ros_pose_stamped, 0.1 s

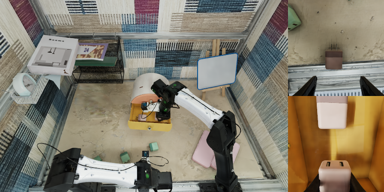R 342 -27 144, 8 17 -98, 99 -12 6, 41. L 47 59 78, 25 -5 -97, -7 -100 4, 72. Camera -117 74 885, 63 -2 -77, -3 -100 0
right_pose: {position: {x: 0.3421, y: -0.0274, z: 0.1445}, orientation: {x: -0.743, y: -0.662, z: -0.089, w: 0.038}}
right_gripper: {position: 0.0406}
left_pose: {position: {x: 0.0472, y: 0.0589, z: 0.0780}, orientation: {x: 0.991, y: -0.030, z: 0.126, w: 0.023}}
left_gripper: {position: 0.0723}

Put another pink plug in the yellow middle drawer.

right_pose: {position: {x: 0.3396, y: -0.0247, z: 0.1533}, orientation: {x: -0.742, y: -0.661, z: -0.104, w: 0.048}}
right_gripper: {position: 0.0295}
left_pose: {position: {x: 0.0531, y: 0.0670, z: 0.0605}, orientation: {x: 0.989, y: -0.042, z: 0.139, w: 0.002}}
left_gripper: {position: 0.0730}
